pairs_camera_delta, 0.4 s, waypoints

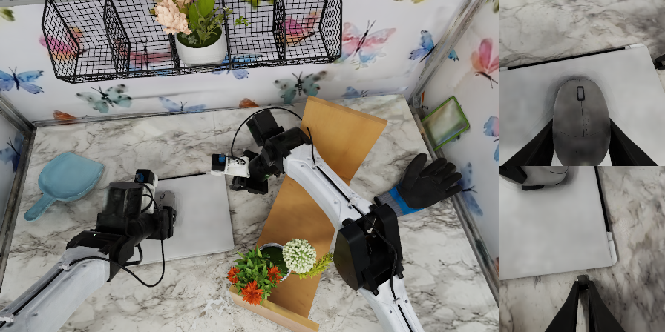R -32 49 827, -57 42 71, -1 -87 50, 14. L -214 115 764, 14 -9 99, 99 3 -14, 63. Camera 767, 0 -47 -88

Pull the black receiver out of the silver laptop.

R: position x=+28 y=-36 z=-117 rotation rx=-2.1 ry=+5.9 rz=+15.7 grip=-14 | L: position x=+63 y=-78 z=-61 rotation rx=+0.1 ry=+20.6 rz=-16.2 grip=-12
